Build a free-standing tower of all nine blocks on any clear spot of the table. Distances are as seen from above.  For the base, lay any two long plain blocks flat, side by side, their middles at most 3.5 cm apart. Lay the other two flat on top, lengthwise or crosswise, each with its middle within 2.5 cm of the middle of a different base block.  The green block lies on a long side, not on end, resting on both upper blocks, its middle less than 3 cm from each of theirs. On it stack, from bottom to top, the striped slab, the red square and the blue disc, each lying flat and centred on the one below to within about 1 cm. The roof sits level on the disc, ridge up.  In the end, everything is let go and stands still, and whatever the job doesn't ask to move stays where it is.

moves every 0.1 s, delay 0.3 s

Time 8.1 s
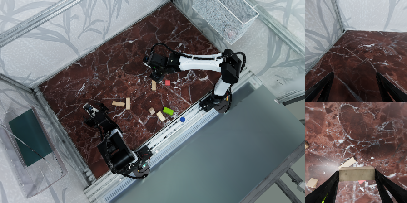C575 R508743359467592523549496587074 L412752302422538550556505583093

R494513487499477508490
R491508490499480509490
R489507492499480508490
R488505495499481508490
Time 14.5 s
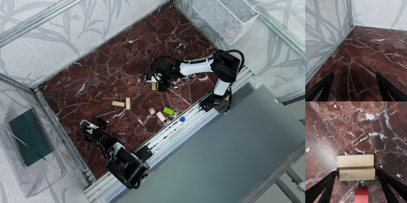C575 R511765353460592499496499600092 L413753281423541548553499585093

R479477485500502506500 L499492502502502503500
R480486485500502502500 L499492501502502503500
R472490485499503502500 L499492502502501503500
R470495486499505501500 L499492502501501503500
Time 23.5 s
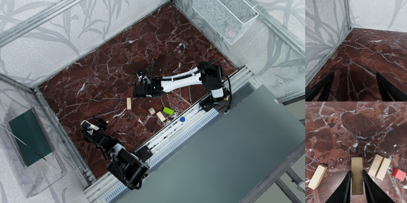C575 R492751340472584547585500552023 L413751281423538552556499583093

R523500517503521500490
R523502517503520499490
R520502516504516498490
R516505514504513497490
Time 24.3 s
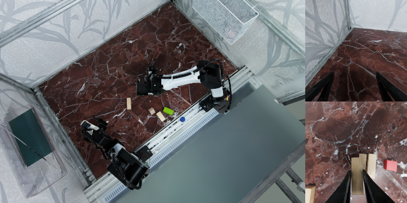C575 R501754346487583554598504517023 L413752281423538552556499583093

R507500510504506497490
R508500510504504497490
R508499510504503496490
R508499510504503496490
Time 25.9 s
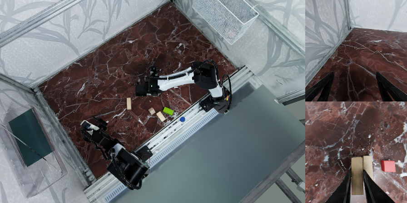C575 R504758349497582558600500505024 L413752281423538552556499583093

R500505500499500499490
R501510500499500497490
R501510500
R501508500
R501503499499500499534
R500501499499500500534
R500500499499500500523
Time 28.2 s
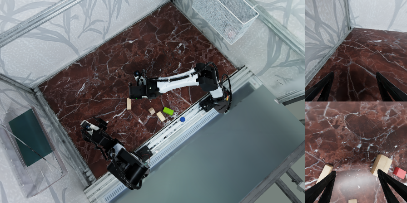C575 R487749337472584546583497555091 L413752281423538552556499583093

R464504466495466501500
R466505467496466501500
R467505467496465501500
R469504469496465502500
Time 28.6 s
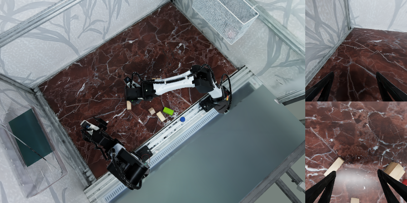C575 R479750332466586537567495574091 L413752281423538552556499583093

R471503471496466502500
R477501476496474503500
R478501478496474503500
R480501481496475504500
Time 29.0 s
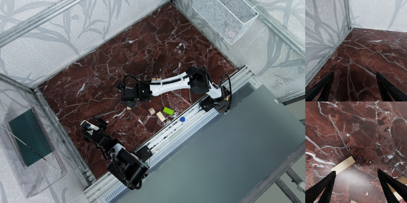C575 R472754326461589523540494591091 L413752281423538552556499583093

R481500483496477504500
R482501485496478504500
R483501485496477504500
R484500486496479504500
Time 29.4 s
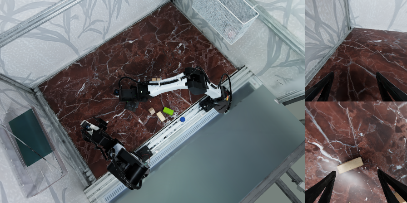C575 R468756323459590513519494598091 L413752281423538552556499583093

R485500486496482505500
R486500487495484505500
R486498487495488505500
R487497488495491505500
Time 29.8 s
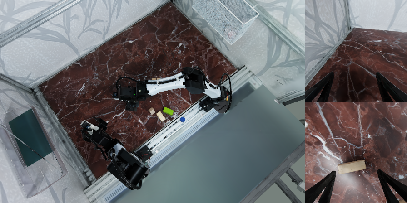C575 R467758322460591506503494600091 L413752281423538552556499583093

R487496489496493506500
R488494490496494506500
R488494490496495506500
R489494490496496505500
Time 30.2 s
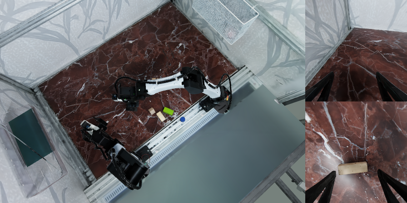C575 R466759321460592503496495600091 L413752281423538552556499583093

R491495492496497505500
R493496494497497504500
R495497496498498502500
R499499498
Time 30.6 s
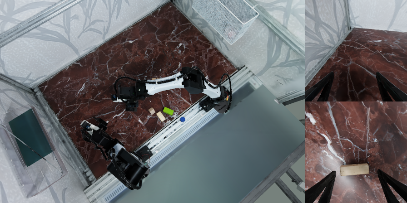C575 R465759320459591501493496600091 L413752281423538552556499583093

hold
hold
hold
R503501501
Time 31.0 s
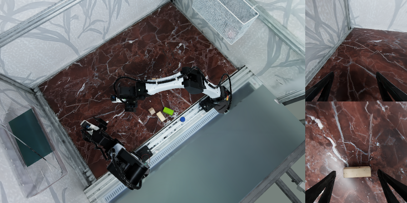C575 R463758319456590497490499600091 L413752281423538552556499583093

R505503502501500498500
R507504502
R509505502501500497500
R508509502501500496500
R508513502501500496500
R507516502501500495500
R507516502501500495500
R507517502501500496500
R506515502501500497500
R506514502
R506515502
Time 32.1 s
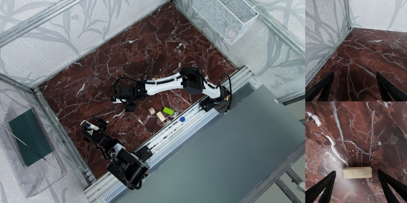C575 R463761319457590497489499599091 L413752281423538552556499583093

R506514502
R505511502
R506510502
R506510502
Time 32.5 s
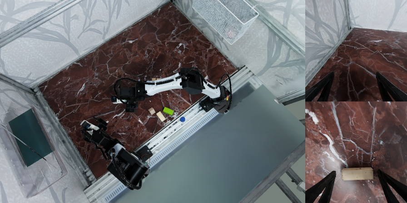C575 R464762319458590497489499599091 L413752281423538552556499583093

R506509502
R505508502
R503505502
R502503502
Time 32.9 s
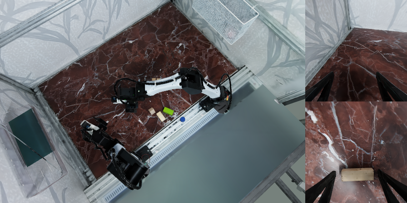C575 R464763319458591497489499599091 L413752281423538552556499583093

R501502501
hold
hold
hold
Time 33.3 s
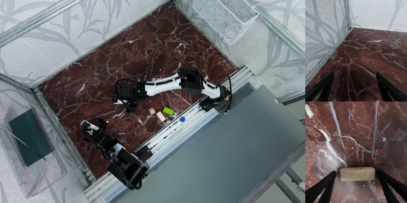C575 R465764319459591497489499599091 L413752281423538552556499583093

hold
R500499500500500500472
R500500500500500500472
R500500500500500500484
R500499500500500500490
R500490499499500502490
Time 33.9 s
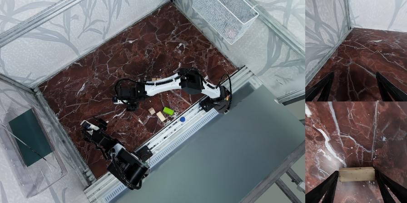C575 R465765319459591497489498599077 L413752281423538552556499583093

R500481499499500504490
R509469505499501503490
R518457511499501503490
R527452518500501503490
R531450522500501504490
R530456521499500504490
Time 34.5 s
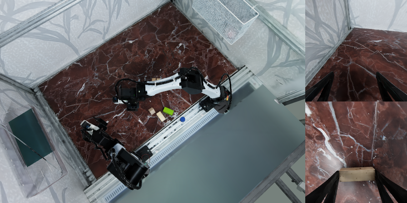C575 R466764320460592498490498599074 L413752281423538552556499583093

R533465520499500503490
R535472519
R534474517
R533473518498499503490
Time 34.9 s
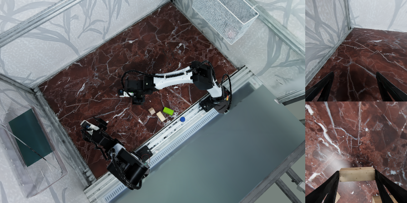C575 R475754328459591500493497600074 L413752281423538552556499583093

R533474518498499504490
R534477517498498503490
R534480517499498503490
R534483518499498503490
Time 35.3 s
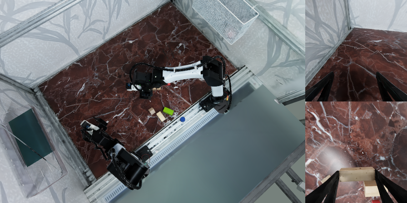C575 R485751335460592500494497600074 L413752281423538552556499583093

R534486516499498503490
R533491517498498503490
R532495517498498504490
R530498515498497504490
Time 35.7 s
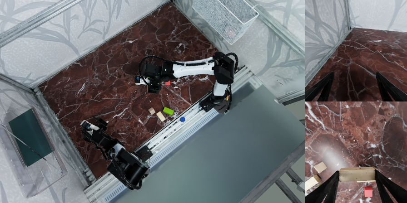C575 R496748343460592501495497600074 L413752281423538552556499583093

R522504510499497504490
R512505505499497505490
R505506501499497506490
R502504501499497506490
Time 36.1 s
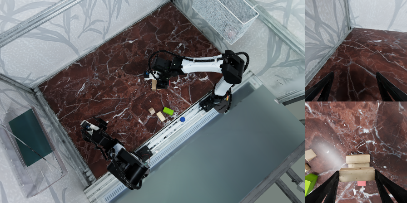C575 R510750351462593501498498600074 L413752281423538552556499583093

R498497500499498507490
R495495499500498507490
R494496498500498506490
R495498497499498505490
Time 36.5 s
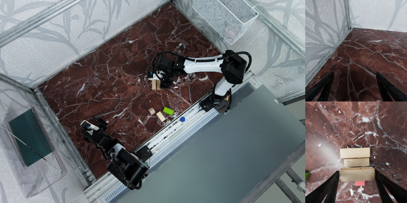C575 R514756353463593500497498600074 L413752281423538552556499583093

R496499497499499505490
R496500497499499504490
R497501496498499503490
R497502497498499503490
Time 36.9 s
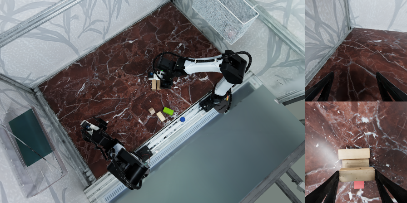C575 R514757354461592501496497600074 L413752281423538552556499583093

R497501496498499503490
R499501496
R498499496
R498498496
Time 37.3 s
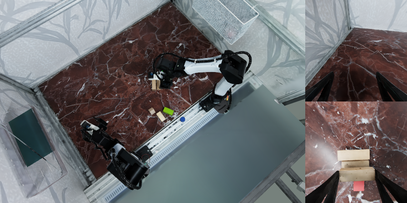C575 R513758354459591501496497600074 L413752281423538552556499583093

R498498496
R499498496
R499498497
R499498498
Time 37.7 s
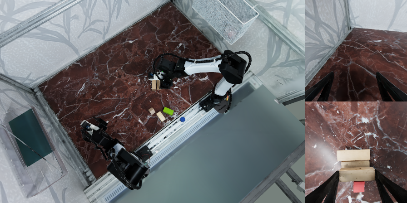C575 R513759354459591501496497600074 L413752281423538552556499583093

R499498499
R499498499
hold
hold
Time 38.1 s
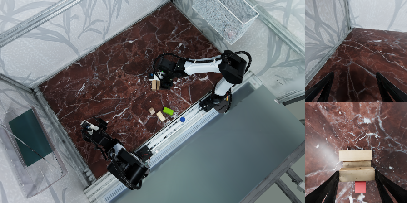C575 R513759353458591499495499600074 L413752281423538552556499583093

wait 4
R497499500
R494500500
R492500500
R490502501
R490504502
R490503502
R491501501
R491499501
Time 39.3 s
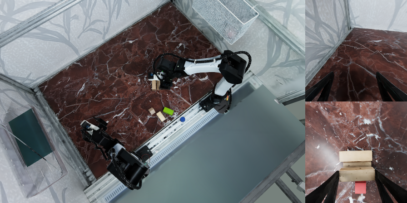C575 R512759353458591499495499600074 L413752281423538552556499583093

R492499501
R492499501
R492499501
R494499501
R497500501
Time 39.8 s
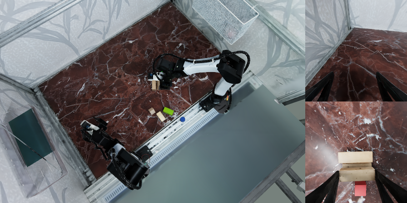C575 R512760353458591499495499600074 L413752281423538552556499583093

hold
hold
hold
hold
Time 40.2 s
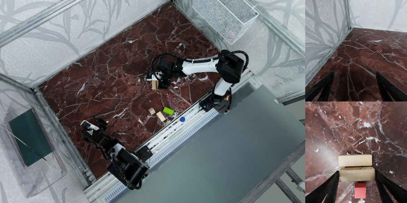C575 R510760353457590499495499600074 L413752281423538552556499583093

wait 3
R500503500500500498490
R500506500500500497490
R501506499
R503505499
R504502499499500498519
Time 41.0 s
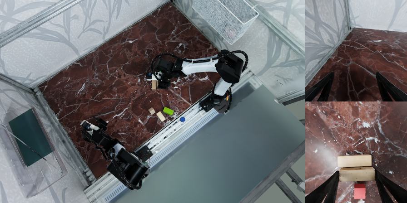C575 R510760353457590500496499600074 L413752281423538552556499583093

R504501499499500499519
R504500499499500499515
R504500499
R504491499500500501500
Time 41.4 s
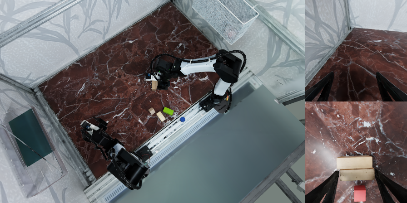C575 R509761353458591500496498600078 L413752281423538552556499583093

R503483499501500503500
R503474499502500506500
R502467500502500509500
R507469486501504505500
R513475473499508500500
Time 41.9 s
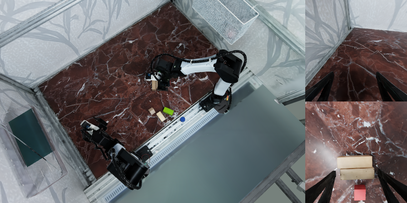C575 R509759353458591500496498600092 L413752281423538552556499583093

R515487473498508497500
R519494470497510495500
R522499470497513494500
R523500470497513494500
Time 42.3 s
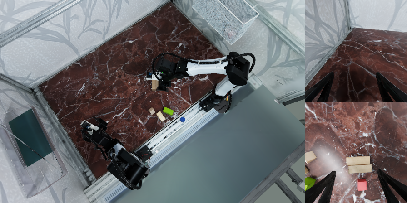C575 R509749348451587502497496600092 L413752281423538552556499583093

R525502465497513495460
R526504467497515494460
R525506471497514494476
R524507470497515495500
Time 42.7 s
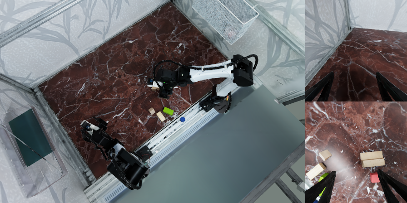C575 R512747337454589503504499600083 L413752281423538552556499583093

R524508470497516495500
R524508472498515495500
R522509476497515496500
R519510484498515496500
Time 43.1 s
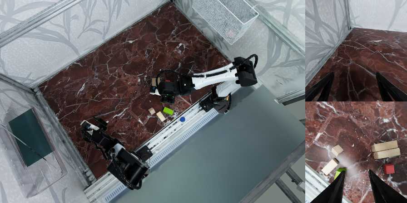C575 R517748324458591504513502599051 L413752281423538552556499583093

R517511488499514496500
R516512491499511496500
R513511497500509496500
R512512500501509495500
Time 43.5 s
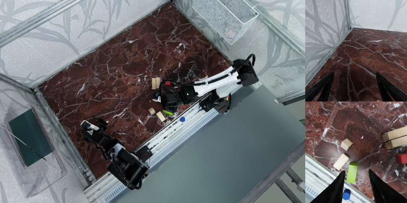C575 R521749314461592504522505597051 L413752281423538552556499583093

R512513501501508495500
R512513500501508495500
R511512500500508496500
R510511501500507496500
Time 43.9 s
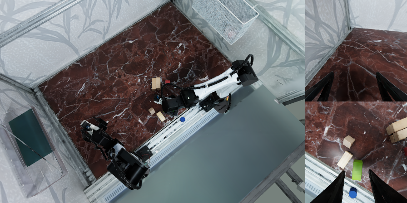C575 R523751310463593505531507595051 L413752281423538552556499583093

R509512502501506496500
R509513503501506496500
R509511504501504497500
R508508505502503498500
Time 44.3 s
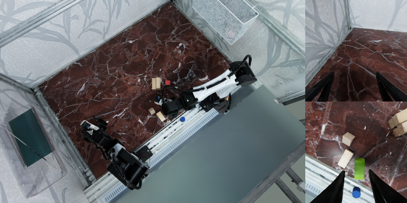C575 R525752308465593506537508593051 L413752281423538552556499583093

R507507505502502498500
R506506505502501498500
R506506505502501498500
R506506505
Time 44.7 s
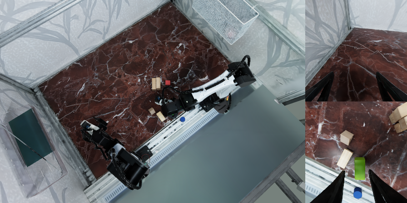C575 R525754307466594506540508591051 L413752281423538552556499583093

R506506505
R505504504
R502502503
hold
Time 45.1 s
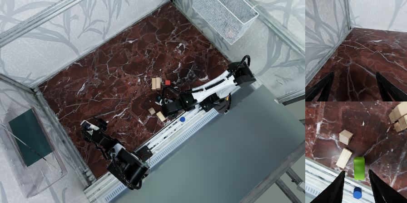C575 R526755308467594507541508591051 L413752281423538552556499583093

hold
hold
R502507500502500495500
R503513500504500491500
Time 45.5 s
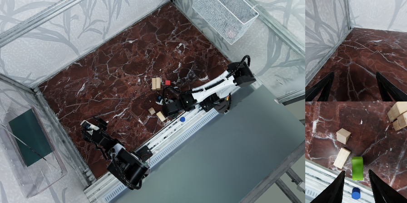C575 R527755308468594508541506591051 L413752281423538552556499583093

R503516500505500488500
R499507499503500492500
R497502497501499497500
R497500498
R498503498
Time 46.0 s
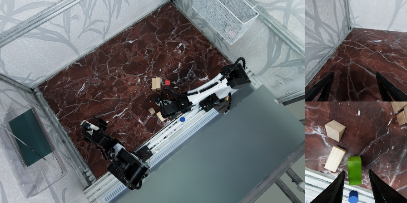C575 R528760309477597512541498591051 L413752281423538552556499583093

R498506498
R498508498
R499509498
R499506498
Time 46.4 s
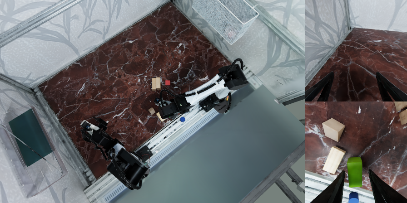C575 R528761309478597513541497591051 L413752281423538552556499583093

R499503498
R499501498
hold
hold
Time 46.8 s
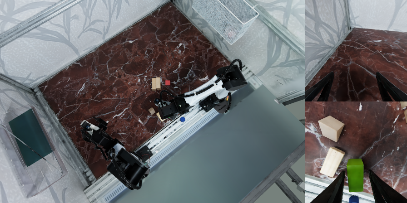C575 R528763309479597513541497591051 L413752281423538552556499583093

hold
hold
R501501499500500500467
R501501500500500500467
R500501500500500500482
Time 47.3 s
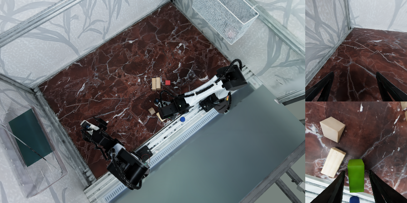C575 R527763309478597513541497591051 L413752281423538552556499583093

R500501500500500500490
R500491501499500503490
R499482501497501506490
R495469510498495506490
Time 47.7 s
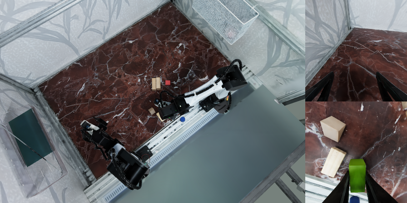C575 R527764309478597513541497591029 L413752281423538552556499583093

R490458519498490504490
R484460529499488503490
R481466535499487501490
R482472536500485500490
R487478524499486500490
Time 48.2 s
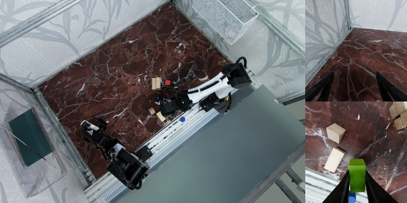C575 R526758312474596511538500593029 L413752281423538552556499583093

R485481523499485501490
R484484526499485500490
R480485534499485500490
R483487527499488501490
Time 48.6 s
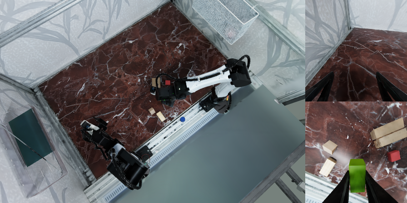C575 R521752324474596510530498595029 L413752281423538552556499583093

R483489525499487501490
R482490526498486501490
R478490532498485501490
R481490528498488502490
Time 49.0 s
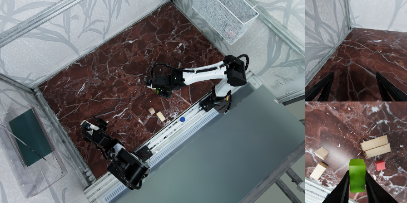C575 R516750335475596509522497598029 L413752281423538552556499583093

R484492522499487502490
R487494516498486502490
R486495515498487502490
R487495516498489502490
